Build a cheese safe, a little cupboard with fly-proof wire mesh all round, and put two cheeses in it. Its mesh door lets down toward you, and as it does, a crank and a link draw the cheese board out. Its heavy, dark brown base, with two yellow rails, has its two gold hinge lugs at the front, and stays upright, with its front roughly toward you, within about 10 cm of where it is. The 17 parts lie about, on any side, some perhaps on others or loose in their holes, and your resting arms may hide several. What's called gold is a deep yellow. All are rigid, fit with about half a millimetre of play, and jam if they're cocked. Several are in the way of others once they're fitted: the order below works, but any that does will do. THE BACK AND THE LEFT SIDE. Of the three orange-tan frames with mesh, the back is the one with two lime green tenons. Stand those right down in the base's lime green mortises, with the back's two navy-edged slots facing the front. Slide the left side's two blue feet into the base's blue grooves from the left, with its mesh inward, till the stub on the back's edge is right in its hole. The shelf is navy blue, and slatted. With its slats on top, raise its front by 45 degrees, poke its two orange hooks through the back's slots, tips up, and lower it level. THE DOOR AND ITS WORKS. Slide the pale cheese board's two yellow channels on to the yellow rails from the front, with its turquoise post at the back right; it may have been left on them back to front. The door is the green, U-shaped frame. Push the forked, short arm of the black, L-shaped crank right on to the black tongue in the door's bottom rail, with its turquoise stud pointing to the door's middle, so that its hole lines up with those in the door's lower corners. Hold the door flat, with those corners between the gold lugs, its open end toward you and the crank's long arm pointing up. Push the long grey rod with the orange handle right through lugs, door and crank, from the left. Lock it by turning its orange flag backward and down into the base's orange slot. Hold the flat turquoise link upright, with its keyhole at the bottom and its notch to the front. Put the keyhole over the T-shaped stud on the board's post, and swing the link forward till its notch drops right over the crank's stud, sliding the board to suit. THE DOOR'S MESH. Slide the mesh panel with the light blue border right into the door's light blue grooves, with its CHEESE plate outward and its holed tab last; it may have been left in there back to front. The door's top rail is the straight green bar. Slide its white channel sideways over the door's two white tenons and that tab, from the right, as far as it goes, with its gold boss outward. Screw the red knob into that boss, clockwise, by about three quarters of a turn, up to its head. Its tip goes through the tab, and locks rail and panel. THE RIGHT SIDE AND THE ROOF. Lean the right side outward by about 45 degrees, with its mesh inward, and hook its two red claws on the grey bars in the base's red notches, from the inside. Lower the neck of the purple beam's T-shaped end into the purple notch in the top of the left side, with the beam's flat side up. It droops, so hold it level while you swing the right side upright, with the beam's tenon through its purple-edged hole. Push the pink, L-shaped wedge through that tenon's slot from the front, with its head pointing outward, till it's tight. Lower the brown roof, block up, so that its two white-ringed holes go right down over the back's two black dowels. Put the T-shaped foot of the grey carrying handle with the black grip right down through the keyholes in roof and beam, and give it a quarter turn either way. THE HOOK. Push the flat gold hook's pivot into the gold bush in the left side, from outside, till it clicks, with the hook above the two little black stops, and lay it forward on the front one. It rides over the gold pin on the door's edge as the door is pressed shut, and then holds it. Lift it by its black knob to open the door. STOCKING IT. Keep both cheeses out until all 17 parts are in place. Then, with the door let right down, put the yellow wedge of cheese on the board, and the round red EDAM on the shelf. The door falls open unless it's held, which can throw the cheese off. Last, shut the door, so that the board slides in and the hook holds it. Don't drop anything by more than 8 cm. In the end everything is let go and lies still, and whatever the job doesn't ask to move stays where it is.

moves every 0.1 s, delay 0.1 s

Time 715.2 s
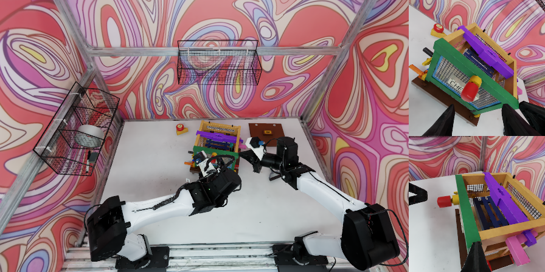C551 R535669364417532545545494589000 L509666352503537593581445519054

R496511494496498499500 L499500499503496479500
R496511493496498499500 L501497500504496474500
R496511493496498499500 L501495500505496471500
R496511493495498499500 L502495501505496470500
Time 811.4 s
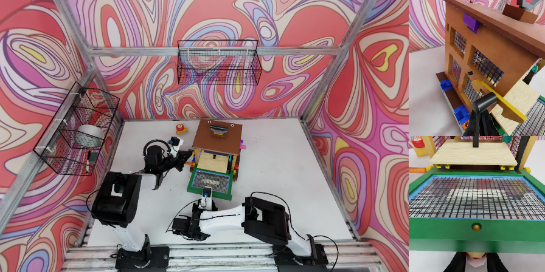C551 R503711335517544588598501481023 L483689379577523560564474428000

R501518502
R502519503
R502519504499501501500
R502518504
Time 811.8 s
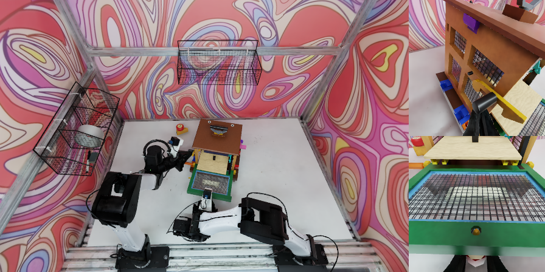C551 R503714335517543589598502481023 L483689379577523560564474428000

R503518505
R503517505498502500500
R503515504
R503512504497502500500
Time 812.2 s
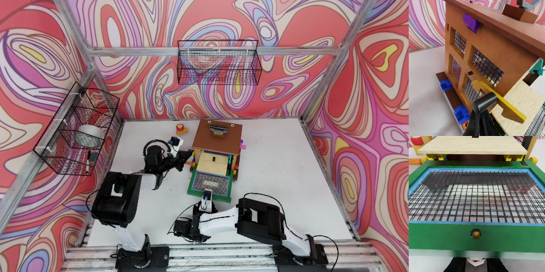C551 R503717336517541590598501481023 L483689379577523560564474428000

R502509503497502500500
R502508503496502501500
R502508503496502501500
R502508503496502501500
R502508503496502501500
R502508502496501501500
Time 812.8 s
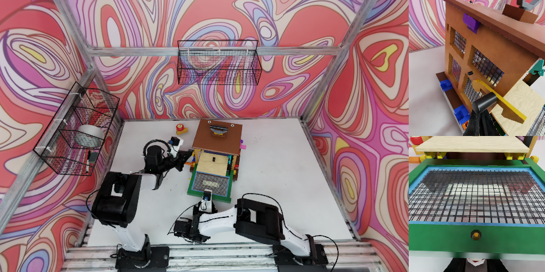C551 R503718336517541590598501481023 L483689379577523559564474428000

R502507502497501501500
R502506502497501500500
R502505502497501500500
R502505501497501500520
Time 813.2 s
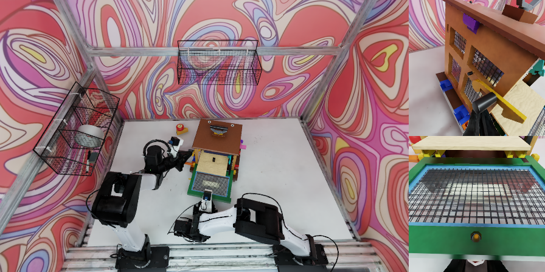C551 R503718336517541590598501481023 L483689379577523559564474428000

R502505501497501500520
R502505499497500499513
R501501497
R501500497
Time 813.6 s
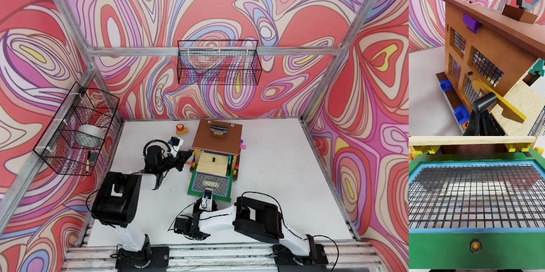C551 R503720338518543588598504479043 L483689379577523559564474428000

R501500497
R501500497
R501500497
R502500497
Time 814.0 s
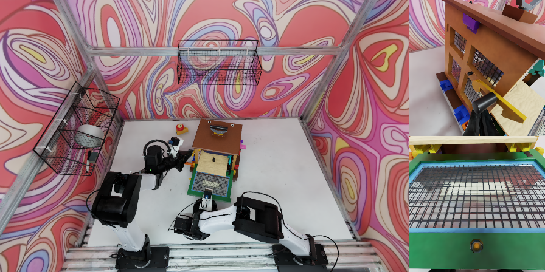C551 R503720338518543588598503479043 L483689379577523559564474428000

R502499498
R502499499
R502499499
hold
hold
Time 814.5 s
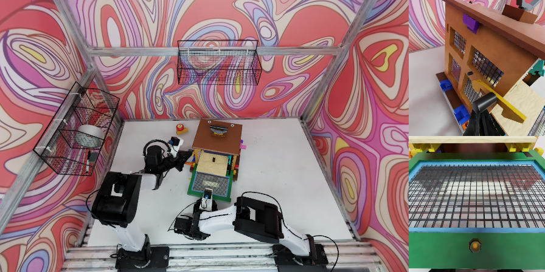C551 R503720337518544588598502479043 L483689379577523559564474428000

hold
hold
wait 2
R497492486 L491504495500499500500
R494485473 L483507491500498501500
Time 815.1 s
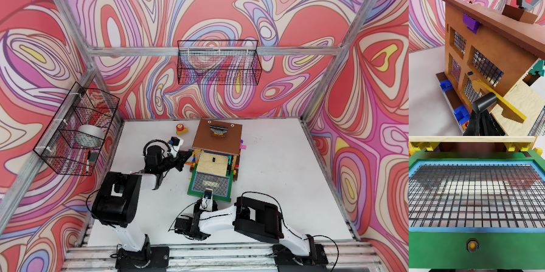C551 R504720337519544588598500479043 L483689379577523559564474427000

R491478463499500501500 L477510485
R492481472 L481508489
R507476484494504500500 L481502494502494504540
R518470492489507497500 L480498497503490506540
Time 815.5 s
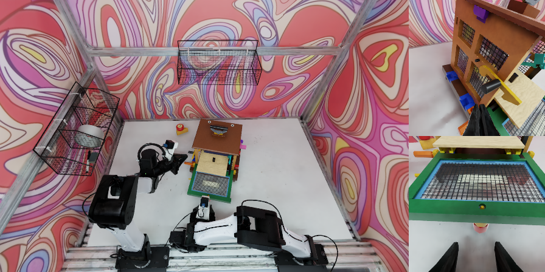C551 R500715326516545588598500482043 L477691376575524561566474430014

R518466497488508498500 L478498498502488506540
R519459500484507500500 L477504511501483508532
R524459502481506500500 L479513521499480509524
R522470503484504499500 L484517519497483508509
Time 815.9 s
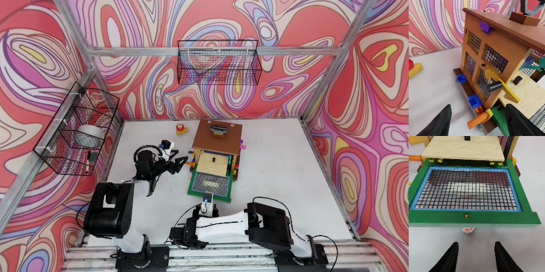C551 R506704326522557579597496476043 L472688377566524571575481437070

R524472503482501499500 L484518527498481508500
R525474501480499499500 L484520535499479508500
R521480500483498499500 L486517532499482507500
R522476502483496501500 L484515536501480506500
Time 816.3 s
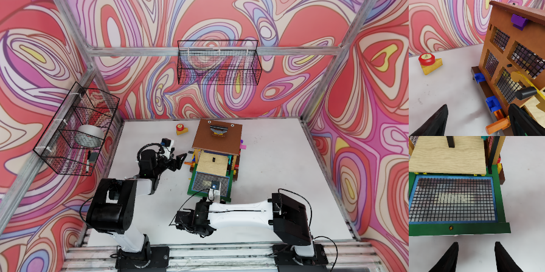C551 R512696327522568570597494475043 L469692383554528579584484448070

R524476501482493502500 L483514541502479506500
R521481500484493502500 L486513538502481505500
R520477502486491505500 L486515539502480505500
R519478501487489506500 L485515540503479505500
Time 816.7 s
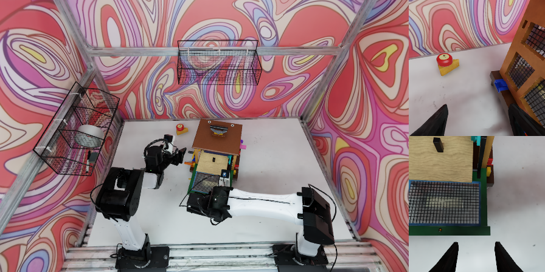C551 R519688328517579559598494480043 L467696394540530587591490461070

R517481501488488506500 L487515540503480505500
R514479504491488509500 L487519540502480505500
R512480504493486510500 L487519541502480505500
R512481504494485510500 L488521542502480504500
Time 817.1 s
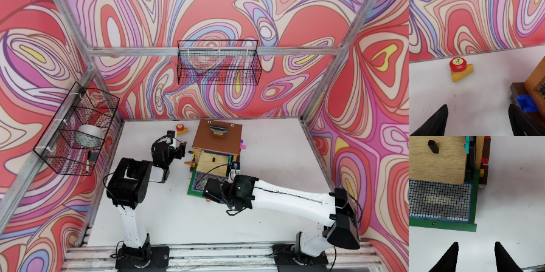C551 R527681329508586551599498489043 L465700406525529592597495475070

R510480505497484511500 L489523542502481504500
R509479506499483512500 L490525541501482503500
R507481506501483512500 L492524540501483503500
R509478507504481513500 L492519526500487503500
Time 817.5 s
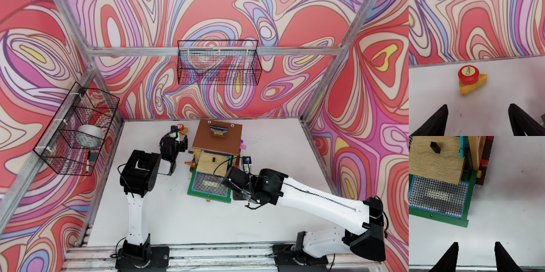C551 R535675329495588547600505502043 L465705420511526596599499489070

R510476508507478513500 L492516511499491502500
R511475509510477513500 L492515500497493502500
R509473510514476513500 L493515499497495501500
R506475510517475512500 L495515499497496501500
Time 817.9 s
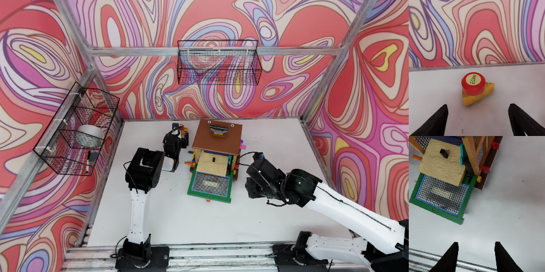C551 R544670330478585548597515518043 L464705425505524597600500495070

R504476511519475510500 L496515499497496501500
R503475512521476509500 L497514499497497501500
R501475512522477508500 L498509499498498501500
R495477511519482507500 L499503500
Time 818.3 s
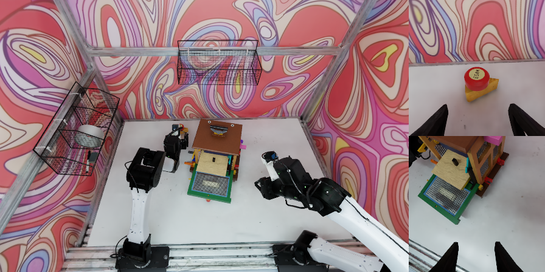C551 R552667332464576553591518537043 L463709424502526597600501498070

R494478510519483506500
R494479511519484505500
R498480512518486505500
R496479510516489505500
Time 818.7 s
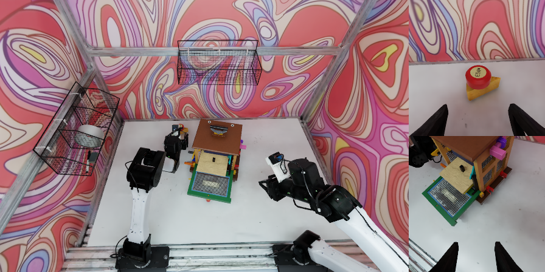C551 R555666332456569557586514550043 L462709424501526597600501499070

R494479510516489505500
R494481509517489505500
R498483510517490504500
R498482510518490504500
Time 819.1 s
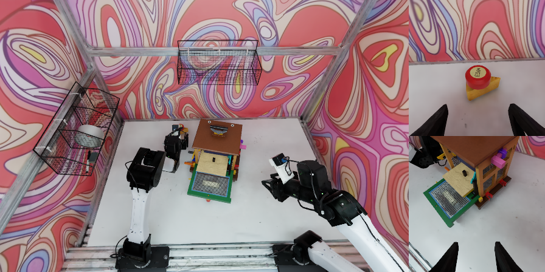C551 R557665333451564560582510557043 L462709424501526596600501499070

R496480510516491504500
R493480509514492504500
R491481508511494504500
R491482508509495504500
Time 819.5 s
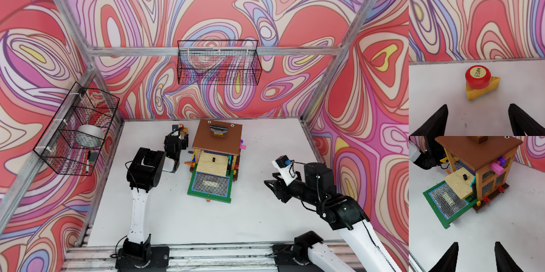C551 R558664333447558562578505562043 L462709424501526596600501499070

R493483508508497504500
R493483508508497505500
R494484507507498504500
R496488506506499503500
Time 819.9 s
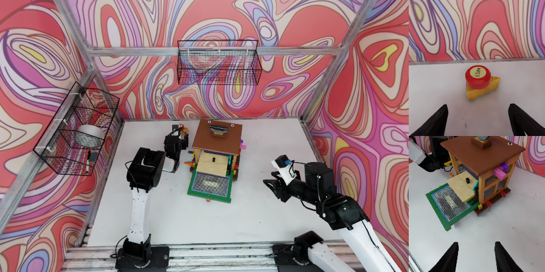C551 R557662334445555562577504564043 L462709424501526596600501499070

R498492504504500502500
R499495502
hold
hold
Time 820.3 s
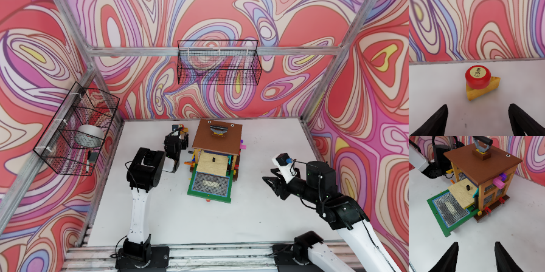C551 R556660336443551565576503565043 L462709424501526596600501499070

hold
hold
R501502500
R501502500
R501502500
R501502500
R501502500
R501502500
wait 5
L500503513500499499500
L499505523
L498508528500498499500
